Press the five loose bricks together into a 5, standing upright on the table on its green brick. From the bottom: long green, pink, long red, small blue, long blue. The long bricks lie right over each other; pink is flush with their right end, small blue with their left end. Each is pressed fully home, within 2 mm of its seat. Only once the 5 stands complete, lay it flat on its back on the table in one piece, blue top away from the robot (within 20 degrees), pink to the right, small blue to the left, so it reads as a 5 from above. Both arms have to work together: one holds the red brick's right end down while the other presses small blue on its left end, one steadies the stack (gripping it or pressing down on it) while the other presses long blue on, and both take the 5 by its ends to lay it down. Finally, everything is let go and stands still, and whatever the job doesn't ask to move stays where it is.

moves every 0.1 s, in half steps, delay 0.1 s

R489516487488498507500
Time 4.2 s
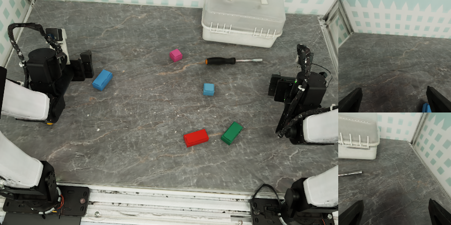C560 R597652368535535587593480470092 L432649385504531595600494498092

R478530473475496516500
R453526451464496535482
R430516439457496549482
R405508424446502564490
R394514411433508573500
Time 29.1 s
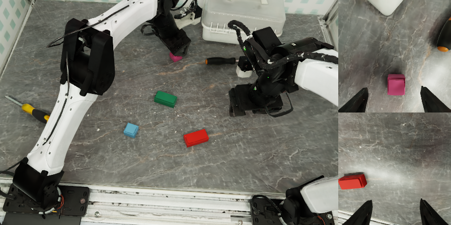C560 R552648335491599511598507516068 L510662403533592520555499417075

L504524502508504495500
L507506508512502493500
L511488515513502491500
L507496510510500493500
L502494504506500496500
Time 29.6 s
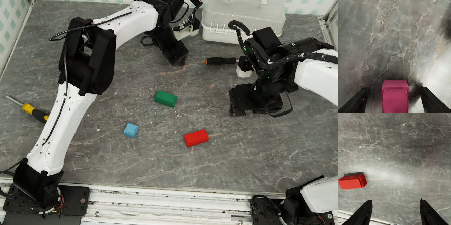C560 R552648335491599511598507516068 L510671403533592520554499416075

L500494498
L498494496
L498494494
L498494494
L497494492
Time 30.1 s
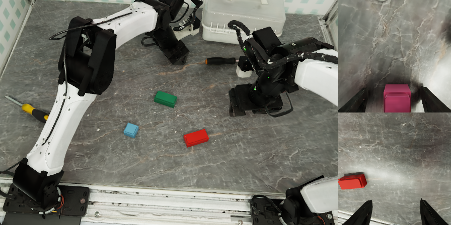C560 R552648335491599511598507516068 L510671404535591522553500416075

L498494494
L496494494
L498494496
L498494496
L498494496
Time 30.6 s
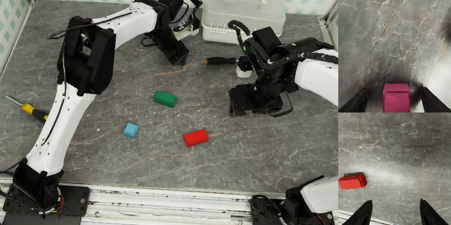C560 R552648335491599511598507516068 L510671403535591522553500415075

L500494498
L500494500
L502496502
L502496502
L502494504
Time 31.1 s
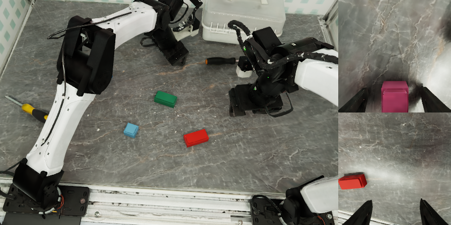C560 R552648335491599511598507516068 L510671402534591521553500415075

L500496504
L500496504
L502496504
L502496502
L502494502
L502496504
L502496504
L502496504
L502496504
L502492504
L502490504
L502490504
L502490504
L502490504
L502490504
L502490504
L504490506
L502492504
L502496504
hold
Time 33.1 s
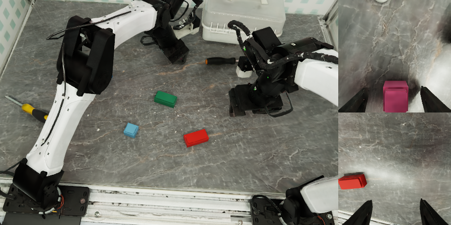C560 R552649335491599511598507516068 L510669403535591522554500416075

hold
L500504500
L500506500
L500506500
L498504500
L498504500
L500504500
L500504498
L500504500
L500504500
L500504500
L500504500
L500504500
L500504500
L500504500
L498504500
L498510498
L498514494
L498514494
L498514494
L498508496
L498506498
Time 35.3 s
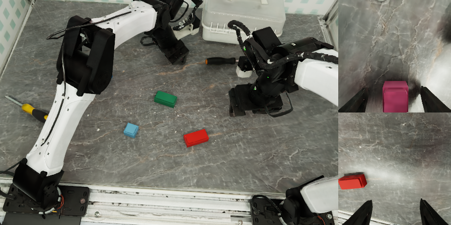C560 R552648335491599511598507516068 L510670403535591522554500416075

L498506498
L498506496
L498506496
hold
hold
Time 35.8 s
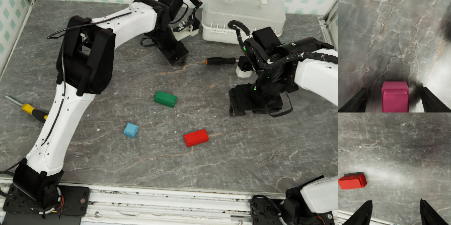C560 R552648335491599511598507516068 L510671403535591522553500416075

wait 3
L498494498
L498492498
L498492496
L498492496
L498492498
L498492498
L498492498
L500492498
L500492500
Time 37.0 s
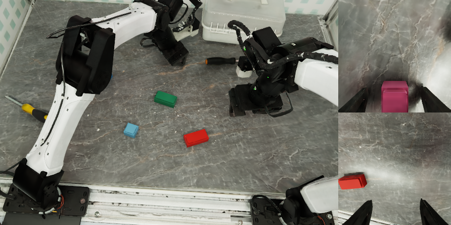C560 R552648335491599511598507516068 L510671402535591522554500416075

L502492502
L502492504
L502492504
L502492506
L502492506
L504492506
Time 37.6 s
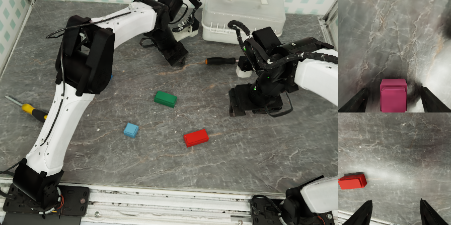C560 R552648335491599511598507516068 L509671402534592521554499416075

L504494504
L502498502
hold
hold
L500502500500502500460
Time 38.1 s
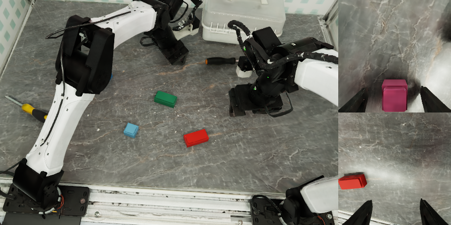C560 R552648335491599511598507516068 L510670402535591522554500416075

L500502500500500500460
L500502500500502500460
L500500500500502500464
L500502500500500500470
L500502500500500500471
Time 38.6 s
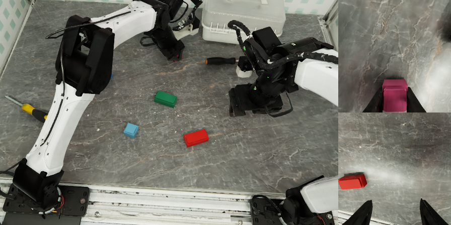C560 R552648335491599511598507516068 L510670402535591522554500416030

L500502500500500500471
L498494498
L498484496498502502490
L499462492498504500490
L499440490498506500490
L498436464498520500490
L496438438498536502490
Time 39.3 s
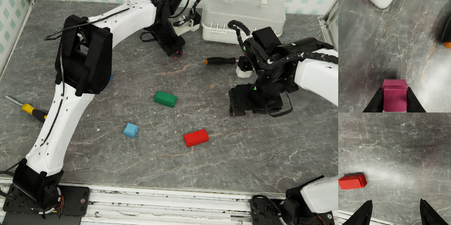C560 R552648335491599511598507516068 L510664402535591522553500415030

L489460397496558504490
L487488365494576506490
L485512343494588506490
L487518341496594502490
L490518350498594498490
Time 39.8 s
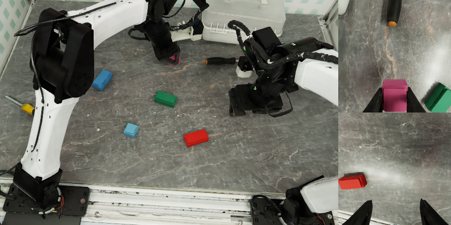C560 R552648335491599511598507516068 L507655383538592509519502402030

L493514362502590494490
L494520388499576492490
L494530406497560492490
L498532442498540494490
L497534462496524496490
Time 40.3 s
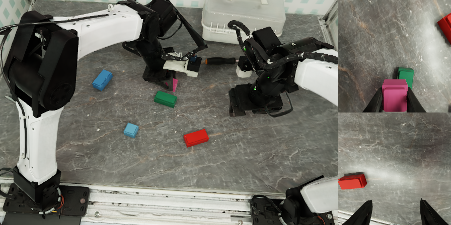C560 R552648335491599511598507516068 L505657361540591492473503404030

L502524478496514496490
L503516482494508496490
L503514482492506499490
L501514480492504499490
L501514480490504499490
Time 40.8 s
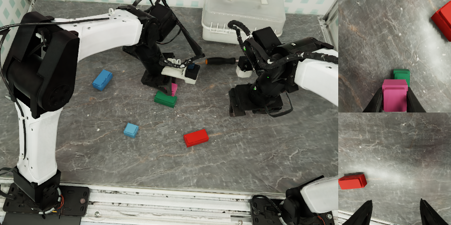C560 R552648335491599511598507516068 L505659360540591491467505406030

L501514480490504499490
L499512482492504501490
L499514486492502501490
L497512490
L498510494
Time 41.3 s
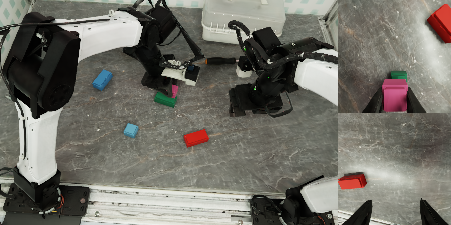C560 R552648335491599511598507516068 L505659358542590488465504406030

L498510496
L498508498
L498508500
L498508500
L498508500
L498506500
L498504500
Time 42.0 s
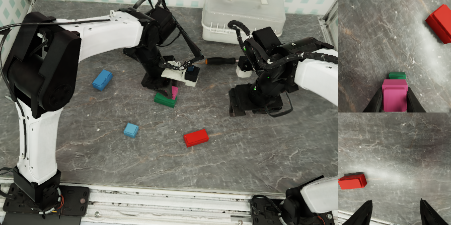C560 R552648335491599511598507516068 L505660358542590487465503406030

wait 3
L502498502
L504500502502500500490
L502504500
L502508500500500502490
L502514500
L502518500498500502490
L502518498
L500516500498500502490
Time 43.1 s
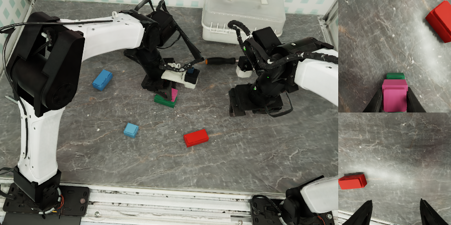C560 R552648335491599511598507516068 L505662357540590485465500406030

L502516500
L502518500498500504490
L502512500
L502508500
L502508500
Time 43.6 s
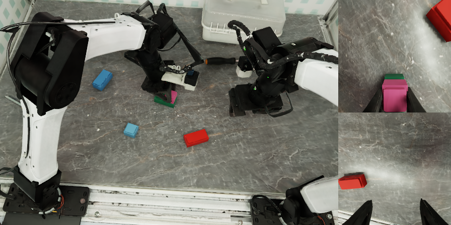C560 R552648335491599511598507516068 L505664357539591484465499406030

L502508500
L502508500
L502508500
L502508500
L498506500
L498506502
L498506502
L492516499498500506490
L484526495499500510490
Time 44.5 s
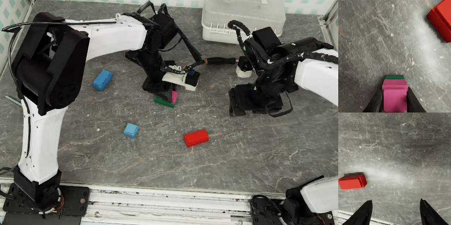C560 R552648335491599511598507516068 L505664357539591484465499407030

L477536492497500514490
L473546488495500516490
L465556484495498520490
L461564481494498524490
L461558481494498522490
L461556481494498522490
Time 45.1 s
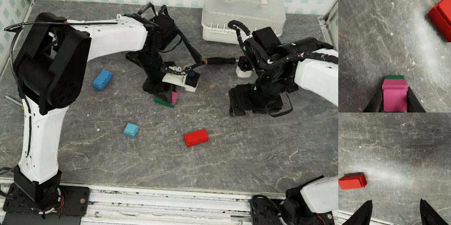C560 R552648335491599511598507516068 L505665357539591483464498407030

L461556481494498522490
L461556481494498522490
L461556481494498522490
L460556479494498522490
L460556479494498522490
L460556479494498522490
L461556481492498523490
L461556481492498523490
L463550481494498522490
L467544480493500521490
L473530484493500517490
L481514489495500512490
L487498493496500506490
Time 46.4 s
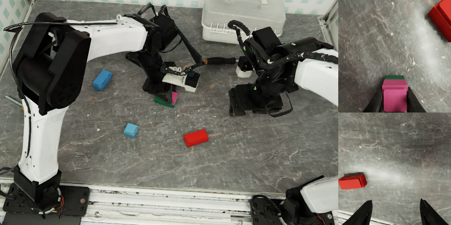C560 R552648335491599511598507516068 L505665357539591484464499407030

L494484498498500502490
L496480498500500502538
L498476500500500500538
L498470500500500500532
L498466502
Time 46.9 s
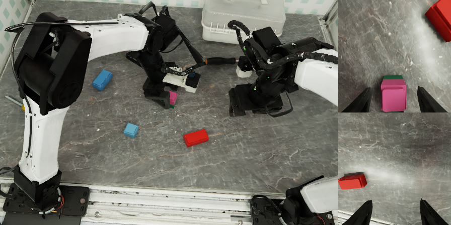C560 R552648335491599511598507516068 L505665356537591482464497407066

L498452502
L496440502
L498422504
L498408506506498496500
L488412503502484500500
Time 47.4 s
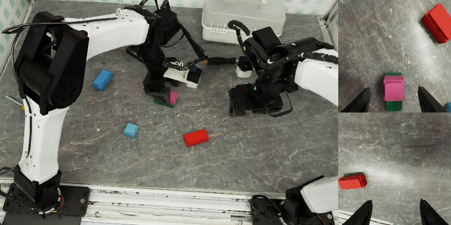C560 R552648335491599511598507516068 L505661356536591481464495407067

L476418500500470502500
R488502495498498498500 L455432493493442509500
R475506492496496496500 L441438492489420513500
R440514480492492495524 L425454485483400515500
R412520472487490491524 L417466490481384517500
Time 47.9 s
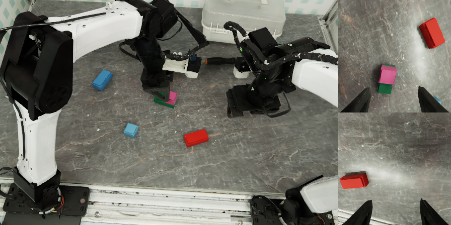C560 R549649334491599510598507518073 L501652354535593484489488401067

R389526464485488487512 L414472496481376517500
R381530464485490485500 L418470502485372515500
R406532470489496485500 L420472503487370513500
R430534479493500486500 L420472502487368513500
R471530486497504488500 L420474502489366511500
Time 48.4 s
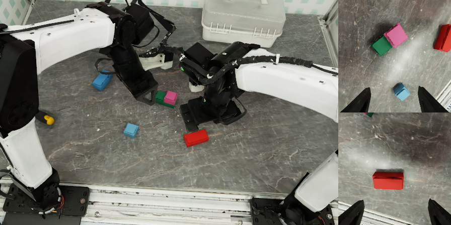C560 R525655327496600499595504532091 L485652349528596492559476423067

R492524497499506490500 L420476502491366509500
R502514504502506494500 L418478500492364507500
R504508506502504496500 L418478500492364507500
R504506506 L418480500494364504500
R504506504 L416482498496364504500
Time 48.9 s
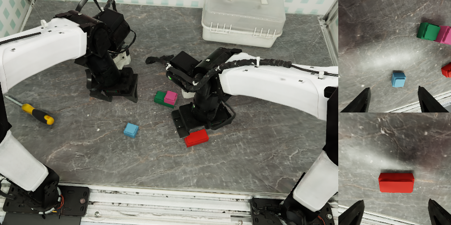C560 R522658325499600497595502530091 L470651345522597500597478491067

R504506504 L422484497498376502500
R504506504 L428482499500386502500
R504506504 L446482502502412502500
R504504502 L458484503504434502500
R504502502 L470486504506460502500
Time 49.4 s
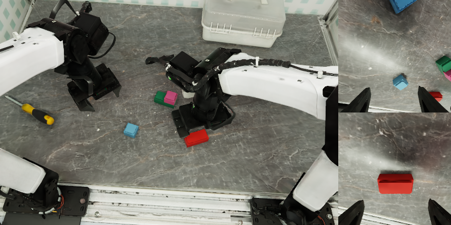C560 R523658326500600498595501530091 L460651343517598507582482555067

L476486506508474501500
L480486505510484501500
L482484505510490501500
L482484505510492501500
L482484507512494501500
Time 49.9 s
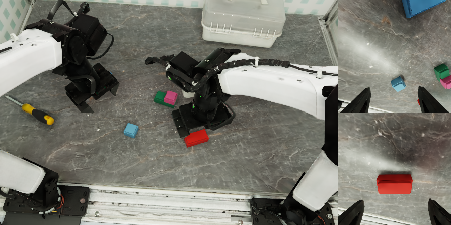C560 R523658326500600498595500530091 L458651343516598508575483564067

L486486505510494501500
L492494505506498502500
L496500502
hold
hold
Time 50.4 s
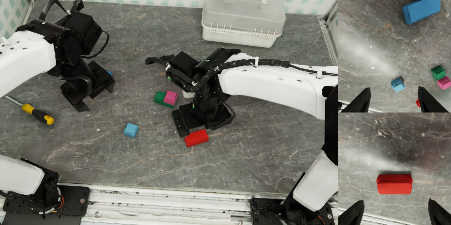C560 R523658326500600498595500530091 L456649343515598513573480565067

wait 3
R498512500
R496522500502498500500
R496534500
R496540498
R494536502
R494532504
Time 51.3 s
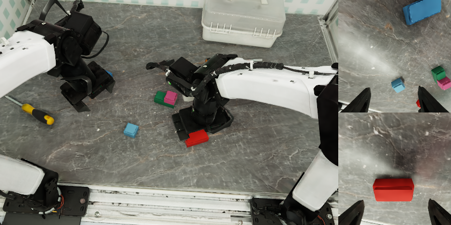C560 R523663326501600498595500530091 L456649343515598513573481565067

R494528504
R496528502
R496524500
R496520500500498500500
R496512500
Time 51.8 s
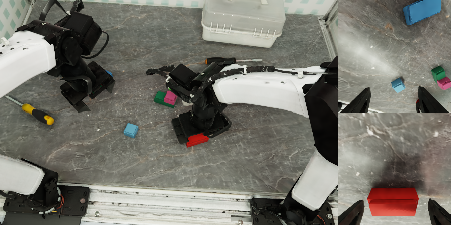C560 R523668326501600498595500530091 L456649343515598513573481565067

R496508500
R498504498
R500504498
R500504498
R500504498
R500504498
hold
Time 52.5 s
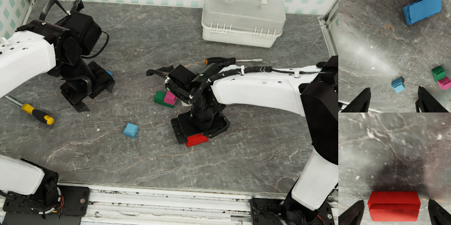C560 R523669326501600498595500530091 L456649343515598513573481565067

hold
hold
hold
R500500498500498500460
R500500498500498500460
R500500498500500500460
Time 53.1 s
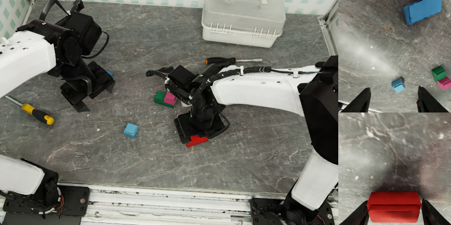C560 R523669326501600498595500530068 L456649343514598513573481565067

R500498500500500500460
R500498500500500500460
R500498500500500500460
R500490498
R504484496500500498490
R502462498
R500442500498502498490
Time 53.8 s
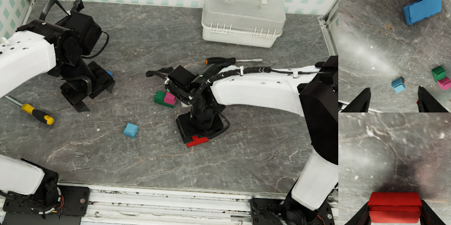C560 R523669326501600498595499531063 L456649343514598513573481565067

R487422521500514500490
R473408540504524504490
R460418561504540502490
R455438573500554498490
R452464588494568496490
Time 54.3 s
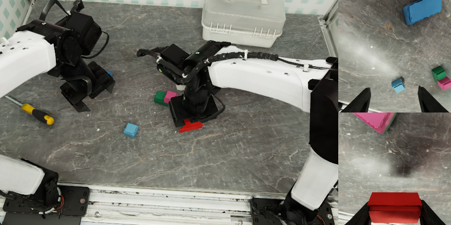C560 R515656333498600501598502522063 L456649343514598513573481565067

R452476595494576494490
R452484593496576496490
R452490588496572498490
R468500564496560498490
R483510547496550498490
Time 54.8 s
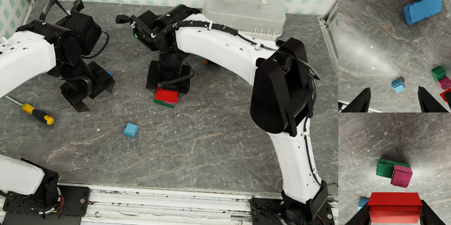C560 R501653354497600502598504483063 L456649343514598513573481565067

R503512520494534496490
R509510507496522496490
R510502503498514496490
R508498503498510498490
R508498503498508498490
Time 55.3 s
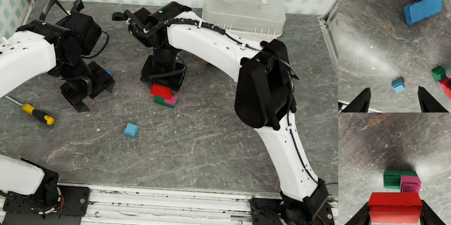C560 R499656357498600500595502468063 L456649343514598513573481565067

R508498503498508498490
R508498505500506498490
R508498505500506498490
R506498506
R506498506
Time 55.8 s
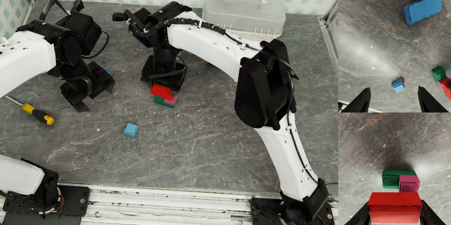C560 R499656357498600500594501466063 L456649343514598513573481565067

R504498506
hold
hold
hold
hold
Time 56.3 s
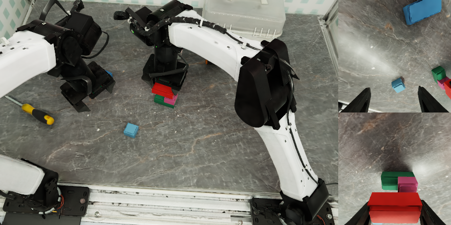C560 R500656358499600500594501465063 L456649343514598513573481565067

hold
R504500500498500502490
R508500501498500504490
R508506501
R506512498496498502490
R500510496
R494510494496496504490
R496516494496496502490
